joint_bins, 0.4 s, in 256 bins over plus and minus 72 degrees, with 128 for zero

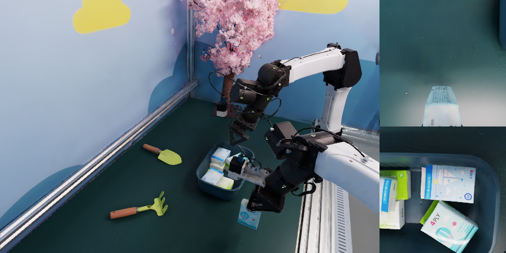R joints 42 101 91 -63 10 39, 314 -68 160, 33 5 -94, 1 -100 -5, 93. L joints -46 63 54 -65 -20 -44, 190 190 150, 44 6 -90, 2 -100 -5, 19. Camera 157 611 651, 38 -74 -56, -89 -46 0

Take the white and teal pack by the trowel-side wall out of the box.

128 128 128 129 128 127 251 128 127 122 132 128 128 44
